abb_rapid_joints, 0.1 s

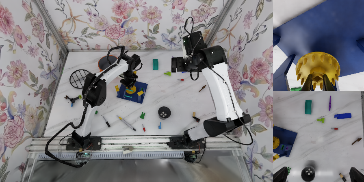R joints 18 84 110 -85 9 15, 303 -234 337, 52 0 -85, 1 -100 1, 94. L joints -36 131 117 -77 6 -82, 350 35 73, -8 -6 -99, 74 -68 -2, 17. Camera -159 4 903, 50 -1 -87, -1 -100 0
T_ROB_R: MoveAbsJ [17.8,84.5,110.2,-85.2,9.4,14.6], vmax, fine, tool0;
T_ROB_R: g_MoveTo 93.8;
T_ROB_L: MoveAbsJ [-35.8,131.5,116.5,-76.6,5.8,-82.3], vmax, fine, tool0;
T_ROB_L: g_MoveTo 17.2;

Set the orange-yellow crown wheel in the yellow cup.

T_ROB_L: MoveAbsJ [-35.6,131.0,116.6,-76.6,5.7,-82.2], vmax, fine, tool0;
T_ROB_L: g_MoveTo 0.0;
